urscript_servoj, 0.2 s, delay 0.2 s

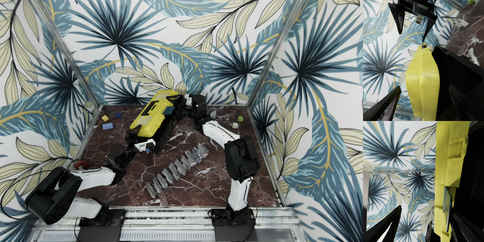R joints 22 108 80 19 -33 85, 479 -2 285, 54 83 -13, -8 -10 -99, 87. L joints -28 81 20 61 -4 65, 353 128 207, 91 -42 -1, -18 -38 -91, 92. Camera -118 -58 894, 62 -1 -78, -1 -100 0
servoj([0.3903, 1.8824, 1.3954, 0.3369, -0.5842, 1.4828]) # right
rq_move(16) # right
servoj([-0.4845, 1.4070, 0.3571, 1.0576, -0.0616, 1.1416]) # left
rq_move(3) # left

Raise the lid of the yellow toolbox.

servoj([0.3903, 1.8824, 1.3954, 0.3371, -0.5852, 1.4828]) # right
rq_move(15) # right
servoj([-0.4796, 1.4728, 0.3940, 1.0983, -0.0596, 1.1299]) # left
rq_move(2) # left
